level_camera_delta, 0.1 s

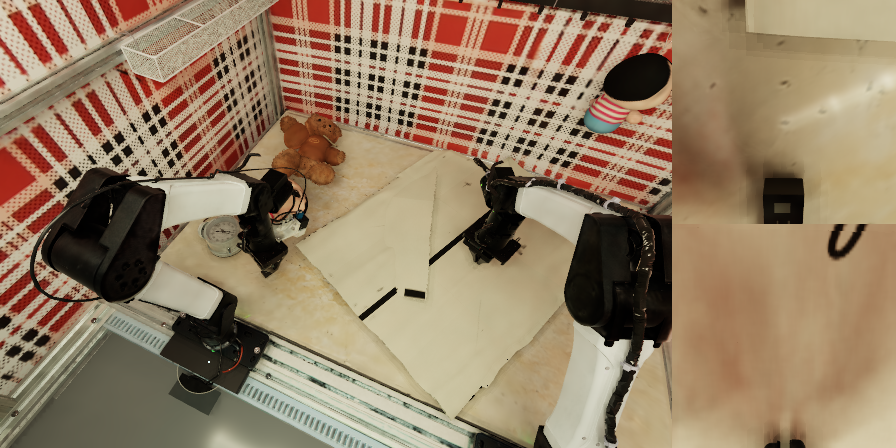R 338 676 406, 4 100 3, 66 0 -75, 7. L -159 666 392, 0 100 0, 66 0 -75, 36. Camera 700, 0 80 60, 100 0 0

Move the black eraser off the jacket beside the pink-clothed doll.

R483493497495487504493 L499477497499500501500
